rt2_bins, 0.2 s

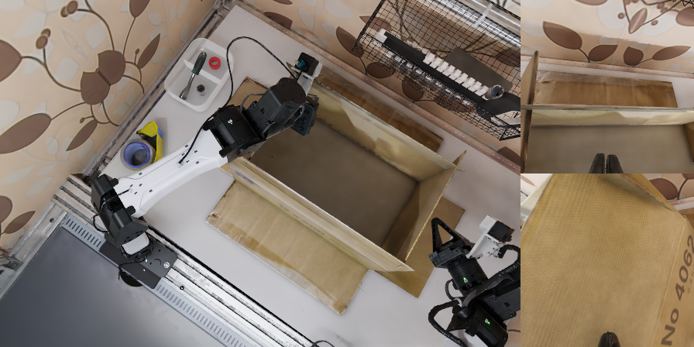R 413 -260 238, 61 70 -38, 34 -66 -67, 0. L 487 105 293, 77 -25 -59, -10 -95 28, 0. Camera 157 21 1065, 17 12 -98, 54 -84 -1

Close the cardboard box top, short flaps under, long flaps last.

0 128 128 128 129 128 128 255 124 127 128 128 127 125 255
